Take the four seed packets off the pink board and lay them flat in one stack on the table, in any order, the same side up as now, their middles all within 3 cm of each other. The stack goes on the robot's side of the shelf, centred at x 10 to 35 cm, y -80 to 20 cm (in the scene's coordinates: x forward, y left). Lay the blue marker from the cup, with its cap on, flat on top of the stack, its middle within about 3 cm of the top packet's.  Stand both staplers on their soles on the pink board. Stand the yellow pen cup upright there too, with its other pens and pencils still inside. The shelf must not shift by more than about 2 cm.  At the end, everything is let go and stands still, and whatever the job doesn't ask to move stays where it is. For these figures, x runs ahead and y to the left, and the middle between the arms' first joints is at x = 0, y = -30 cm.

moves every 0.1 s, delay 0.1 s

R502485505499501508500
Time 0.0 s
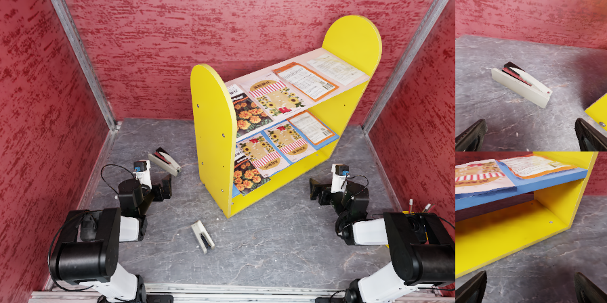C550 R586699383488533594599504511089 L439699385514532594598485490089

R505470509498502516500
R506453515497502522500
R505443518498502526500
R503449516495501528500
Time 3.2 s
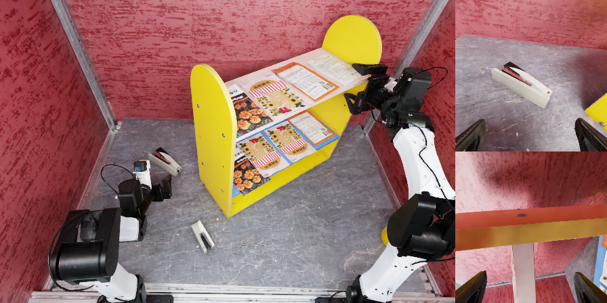C550 R591621421464516592504599485089 L439699385514532594598485490089

R493494509
R495493507
R497494504
R498493503
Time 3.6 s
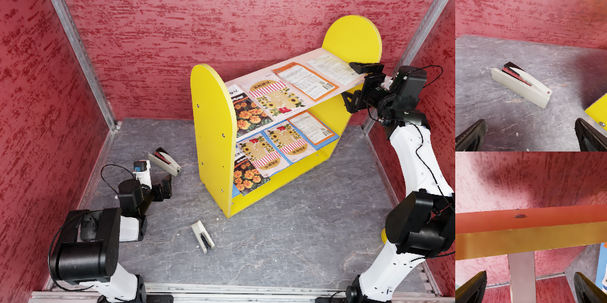C550 R590621423464516592504599485089 L439699385514532594598485490089

R497493503
R497493503
R497495502
R498498502
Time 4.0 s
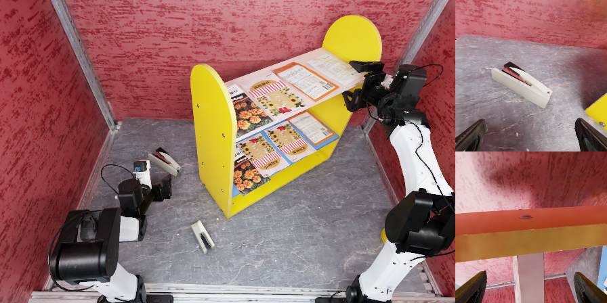C550 R590620423464515592504599486089 L439699385514532594598485490089

hold
hold
hold
hold
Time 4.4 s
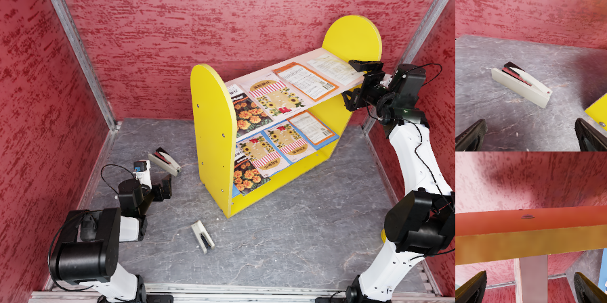C550 R589620424464515592504599486089 L439699385514532594598485490089

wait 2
R496503501501500500492
R493507503501500500492
R490511505501500500489
R490516506500500500493
R495515505500500500460
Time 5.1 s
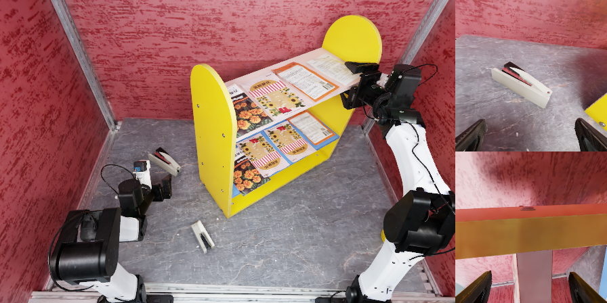C550 R586621425463514592504599487074 L439699385514532594598485490089

R499511503500501500460
R502508502500501500477
R503509502
R502510502
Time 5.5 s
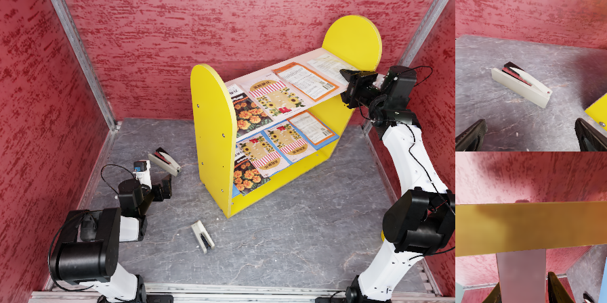C550 R585621425463513592505599488034 L439699385514532594598485490089

R502511501
R502511501
R506510494
R510510486496501500500
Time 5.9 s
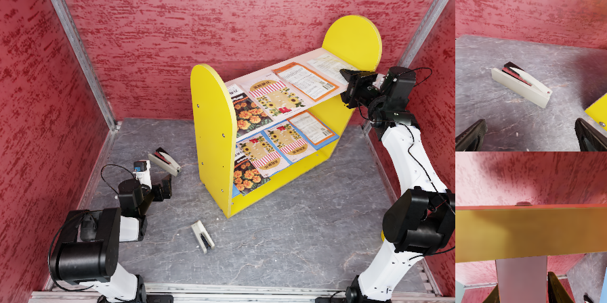C550 R586621426463510593505599491034 L439699385514532594598485490089

R513510479495501500500
R514510474494500500500
R516509473494500500500
R516509473495499500495
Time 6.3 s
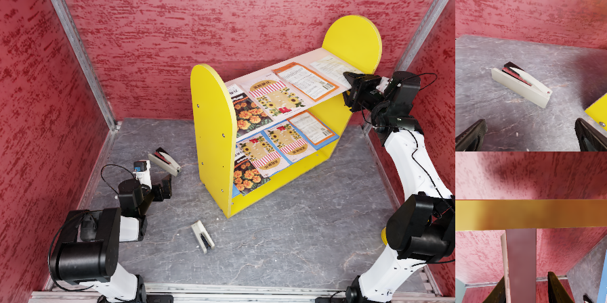C550 R588621420465510593504599491034 L439699385514532594598485490089

R511497480495499500507
R507486487495498500509
R505484490496498500505
R506481490
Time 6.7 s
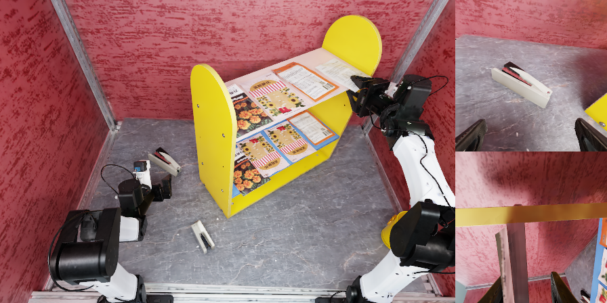C550 R591620417465514593503599486041 L439699385514532594598485490089

R507487490
R507488489
R507484489502498498500
R505481489504497498500
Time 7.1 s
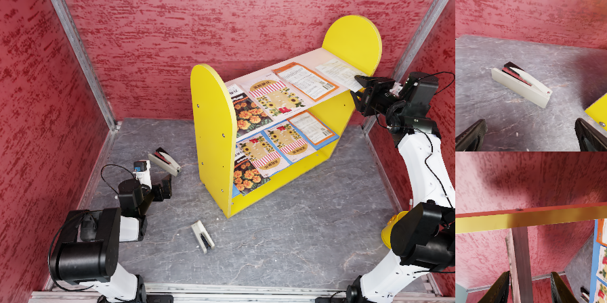C550 R594621416466517592502598482040 L439699385514532594598485490089

R502479490505497498500
R500478491505497497500
R498478491505498497500
R499478491505498497500
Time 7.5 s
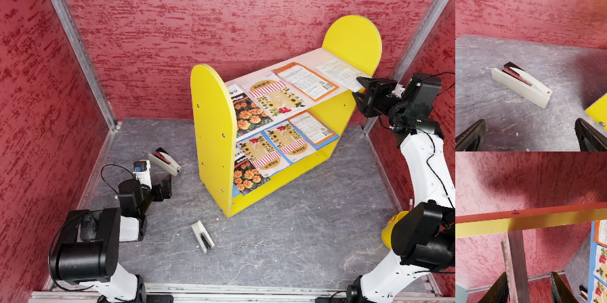C550 R595622415465518592502598481040 L439699385514532594598485490089

R499477492506498497500
R499479492506498498500
R499483493504499498500
R499488494503499499500
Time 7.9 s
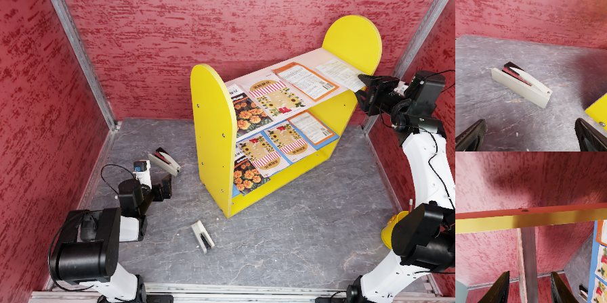C550 R595618414464516592504599484040 L439699385514532594598485490089

R499492497
R500497498
hold
R501502501
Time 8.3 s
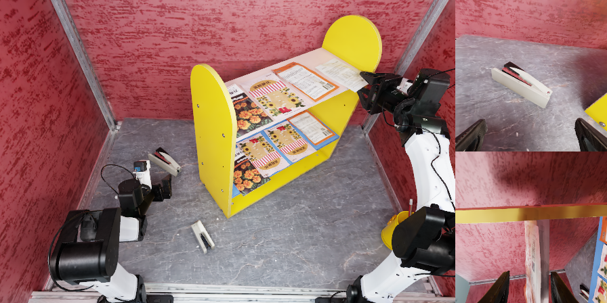C550 R595616413464514592504599487040 L439699385514532594598485490089

R500502501
R500502501
R500502501
R500502501
R500502501
R500502501
R500502501
hold
R501496500500500500477
R502490499500500500477
R501490499500500500470
R502492500500500500482
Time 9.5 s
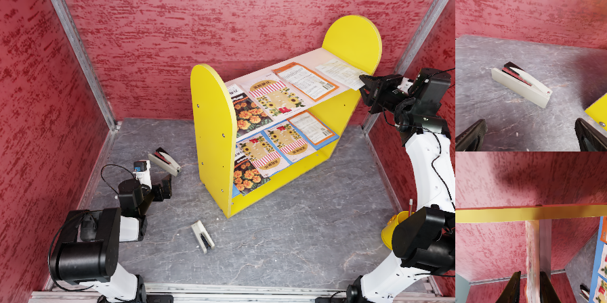C550 R595613412464513592505599488004 L439699385514532594598485490089

R501501501498500501495
R501505502497500501500
R501504502
R502504502
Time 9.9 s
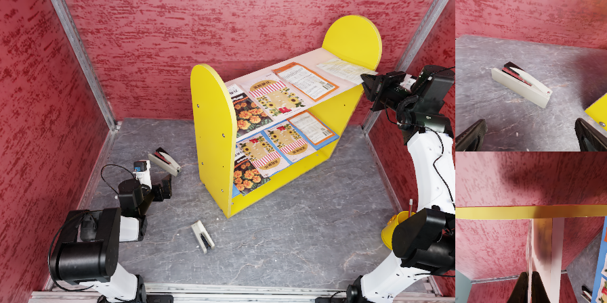C550 R594612412464513592505599488003 L439699385514532594598485490089

R506481496
R510460490
R509465490
R503486492
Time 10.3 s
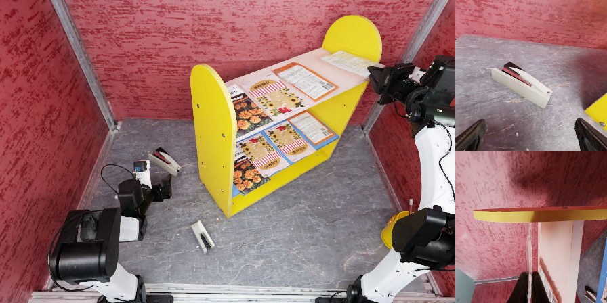C550 R598598410465509593506600493004 L439699385514532594598485490089

R498514499493499502497
R498521503492499502497
R498516504495499501497
R500512504497499500497
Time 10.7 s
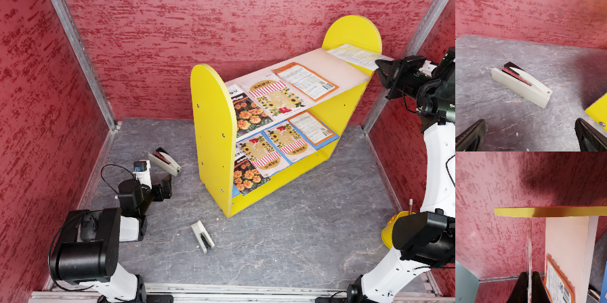C550 R598600408465512593504599488004 L439699385514532594598485490089

R500510504
R500506503
R500502502
R500498500
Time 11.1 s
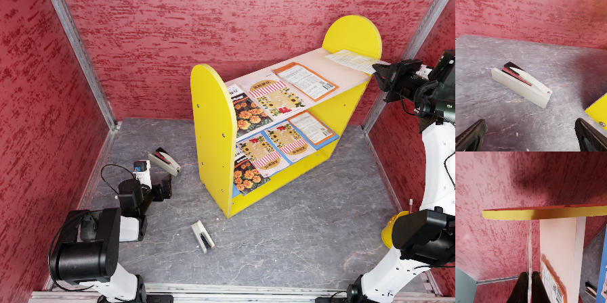C550 R598603409464515592504599485004 L439699385514532594598485490089

R500497500
R500497500
R500497500
R500496500
R500497500
R500497500
R500497500
R500497500
R500498500
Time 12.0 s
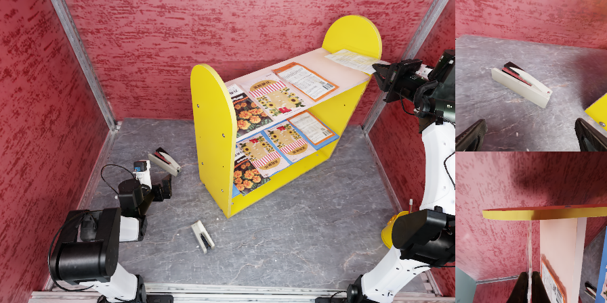C550 R598602409464514592504599486004 L439699385514532594598485490089

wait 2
R496496485502498499497
R492494471503496499497
R488491457504494498497
R489482459506495497497
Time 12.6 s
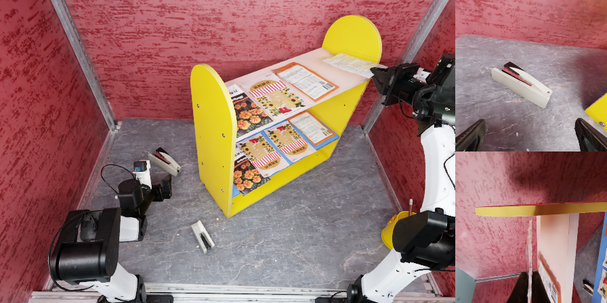C550 R596606406461516591504599484004 L439699385514532594598485490089

R488475455509494496497
R487480455509494496497
R487488451506493497497
R489490462505494497497
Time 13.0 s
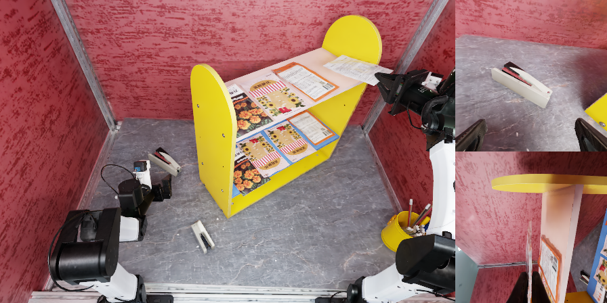C550 R593601393457511590508599491004 L439699385514532594598485490089

R488487460506494497497
R487490458506493497497
R486492452505493497497
R488491461505494497497
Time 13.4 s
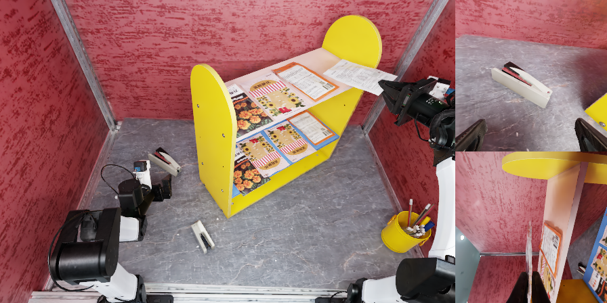C550 R591598382452508588510599497004 L439699385514532594598485490089

R486491460505493497497
R486497458504492497497
R486501455503492497497
R482503452503491497497
